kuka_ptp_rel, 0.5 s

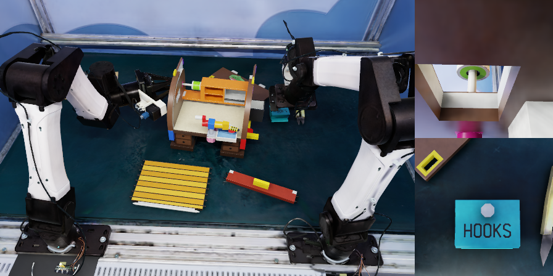R joints 11 93 61 -26 3 5, 388 -237 88, 50 4 -87, 8 -100 0, 75. L joints -8 115 45 72 58 89, 407 99 139, 39 -92 0, -2 0 -100, 26. Camera -296 -34 686, 67 3 -74, 4 -100 0

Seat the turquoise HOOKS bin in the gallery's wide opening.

R: GRIP(75.5)
L: PTP_REL {A1 -0.08, A2 0.01, A3 0.04, A4 -0.01, A5 -0.07, A6 0.01}
L: GRIP(26.0)
